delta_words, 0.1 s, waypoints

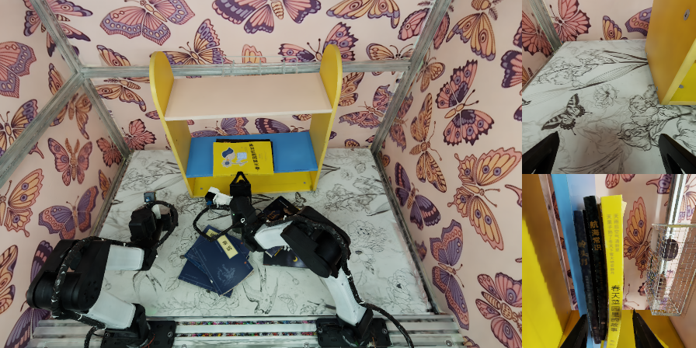R -79 707 563, -6 0 100, 1 -100 0, 40. L -374 800 505, -15 38 91, 99 9 13, 94. Camera 882, -1 77 64, 100 1 0

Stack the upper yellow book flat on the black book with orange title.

R right 5 up 5 near 10 tipaway 0 L right 0 tipaway 0
